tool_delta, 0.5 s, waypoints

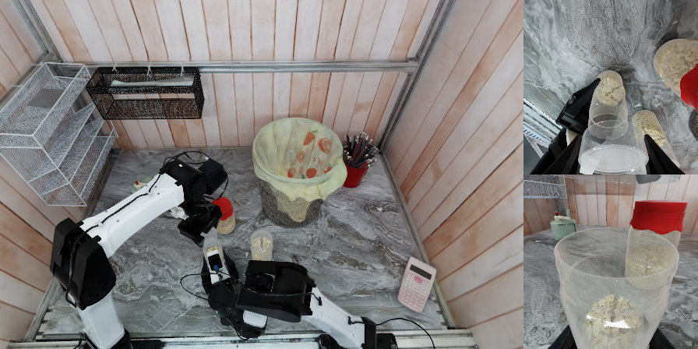R -148 840 367, -35 11 93, 93 -2 36, 56. L -158 725 383, 6 100 -5, 51 1 86, 56. Camera 885, 0 77 64, 100 1 0

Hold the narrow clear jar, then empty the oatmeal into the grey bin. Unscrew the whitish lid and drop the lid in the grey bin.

R500500500500500500488 L503498498500502499487
